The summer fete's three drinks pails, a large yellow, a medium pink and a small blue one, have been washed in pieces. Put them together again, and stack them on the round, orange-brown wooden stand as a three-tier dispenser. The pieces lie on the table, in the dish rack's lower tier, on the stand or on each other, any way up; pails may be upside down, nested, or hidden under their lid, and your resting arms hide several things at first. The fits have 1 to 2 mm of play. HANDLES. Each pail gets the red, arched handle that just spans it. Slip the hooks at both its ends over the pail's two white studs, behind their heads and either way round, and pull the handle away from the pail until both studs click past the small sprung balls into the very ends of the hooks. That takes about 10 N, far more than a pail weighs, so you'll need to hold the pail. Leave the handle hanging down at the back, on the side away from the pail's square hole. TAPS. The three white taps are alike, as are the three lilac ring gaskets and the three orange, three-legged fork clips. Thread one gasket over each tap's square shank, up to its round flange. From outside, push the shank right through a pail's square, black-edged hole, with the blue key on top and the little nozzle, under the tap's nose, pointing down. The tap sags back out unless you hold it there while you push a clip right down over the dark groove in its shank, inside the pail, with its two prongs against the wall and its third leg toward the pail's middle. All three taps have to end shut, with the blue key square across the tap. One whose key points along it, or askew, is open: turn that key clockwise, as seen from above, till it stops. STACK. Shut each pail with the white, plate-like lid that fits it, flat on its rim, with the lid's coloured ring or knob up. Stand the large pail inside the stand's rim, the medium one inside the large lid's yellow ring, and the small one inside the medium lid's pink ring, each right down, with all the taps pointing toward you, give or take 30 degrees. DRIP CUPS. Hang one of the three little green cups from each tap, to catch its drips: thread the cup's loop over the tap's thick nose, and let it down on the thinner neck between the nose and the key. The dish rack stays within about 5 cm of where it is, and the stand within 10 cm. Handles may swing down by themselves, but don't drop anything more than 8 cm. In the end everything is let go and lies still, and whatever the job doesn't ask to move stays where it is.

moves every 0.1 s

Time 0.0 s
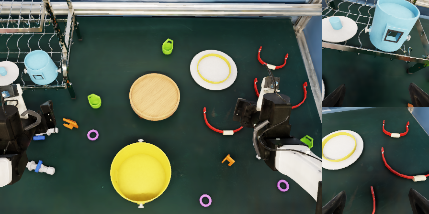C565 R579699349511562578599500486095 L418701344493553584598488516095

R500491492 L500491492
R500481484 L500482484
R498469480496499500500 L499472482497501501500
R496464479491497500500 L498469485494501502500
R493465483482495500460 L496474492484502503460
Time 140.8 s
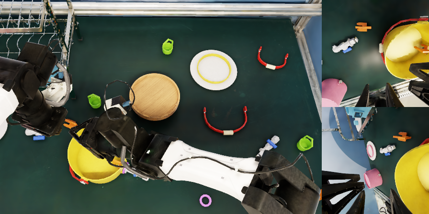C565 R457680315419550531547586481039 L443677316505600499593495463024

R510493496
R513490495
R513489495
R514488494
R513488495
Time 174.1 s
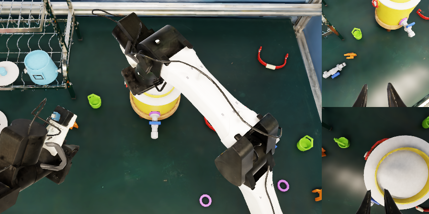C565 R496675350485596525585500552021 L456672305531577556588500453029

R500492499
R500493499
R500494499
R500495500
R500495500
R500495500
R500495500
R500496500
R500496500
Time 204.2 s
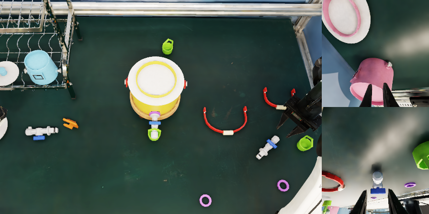C565 R599705329470591473568500427033 L393692301476597499588521457016

L498484470496508487500
L500484468497509486500
L498482464498508485500
L501483469499507486500
L507485475500508487500
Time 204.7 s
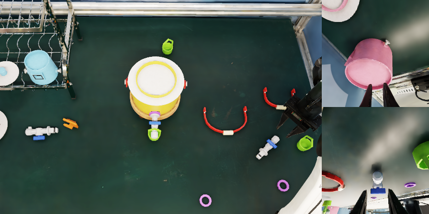C565 R599705329470591473568500427033 L388688289487599495587509451016

L511488479501508487500
L512488481502506488500
L512488484503505490500
L512489488503504491500
L512489491504503492500
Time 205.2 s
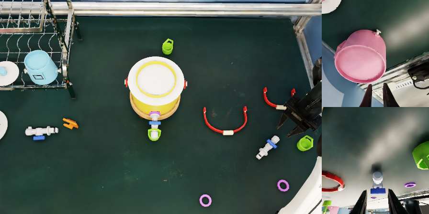C565 R599705329470591473568500427033 L387687283494600494584502446016

L512493494504502492500
L512496495504501493500
L512499496504501493500
L513501496503500493500
L513501497503500494500
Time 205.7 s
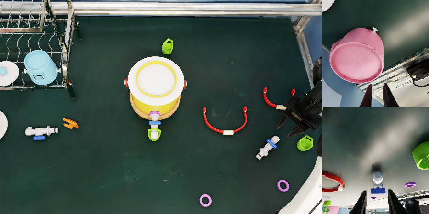C565 R599705329470591473568500427033 L387687281497600494583500445016

L512499499504499495500
L511497500504499495500
L511496500504499495500
L511496500504499495500
L511496500504499495500
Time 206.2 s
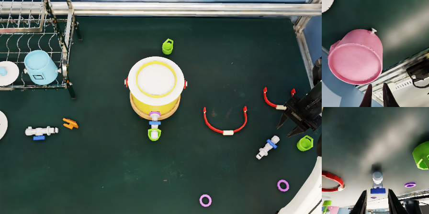C565 R599705329470591473568500427033 L388688281498600496583500444016

L510497500503499496500
L509498498501499496500
L506500498500499497500
L504500498
L502500499
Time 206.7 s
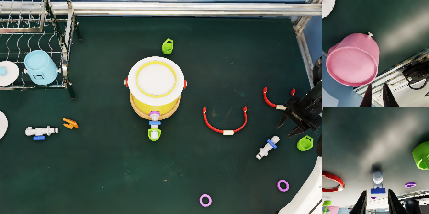C565 R599705329470591473568500427033 L390687281501600498583498445016

L500500499
hold
hold
L499505498
L499510497500500500500
L498515498
